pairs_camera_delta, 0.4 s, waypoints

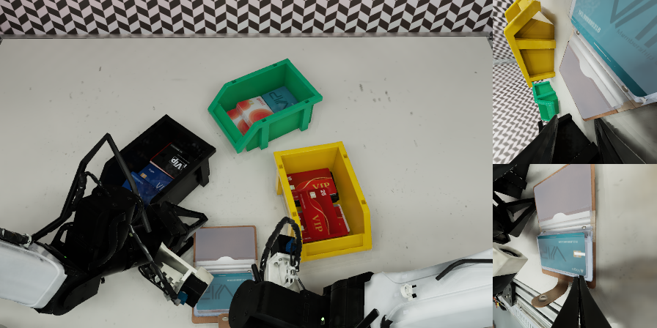R 5 222 699, -43 16 89, 89 24 39, 0. L -86 106 765, 67 -11 74, -43 75 50, 50. Camera 715, 0 -58 -81

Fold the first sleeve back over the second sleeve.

R: position x=+3 y=+3 z=+2 rotation rx=-0.7 ry=+0.9 rz=-1.0 | L: position x=+0 y=+0 z=+0 rotation rx=+0.0 ry=-0.1 rz=-0.2 grip=+1
